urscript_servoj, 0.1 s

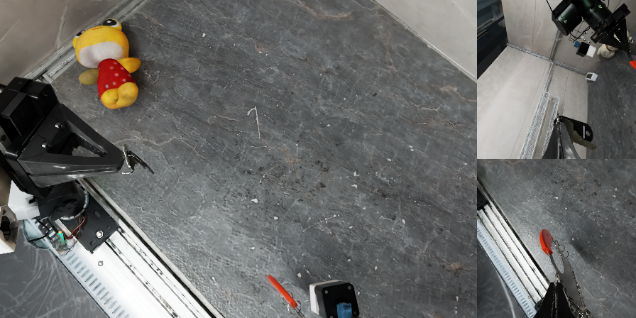R joints 44 62 75 -77 -9 -6, 146 -128 257, 21 42 -88, 80 -59 -9, 1. L joints -17 23 51 -24 43 67, 126 148 408, 50 -87 4, -29 -21 -94, 2. Camera 145 -2 750, 19 18 -97, 70 -71 0
servoj([0.7681, 1.0807, 1.3100, -1.3374, -0.1549, -0.1121]) # right
rq_move(252) # right
servoj([-0.2923, 0.4092, 0.8890, -0.4102, 0.7550, 1.1780]) # left
rq_move(250) # left

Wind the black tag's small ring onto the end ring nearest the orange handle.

servoj([0.7169, 1.1146, 1.3224, -1.4791, -0.1970, -0.1505]) # right
rq_move(255) # right
servoj([-0.3040, 0.4136, 0.8871, -0.4099, 0.7332, 1.1816]) # left
rq_move(255) # left
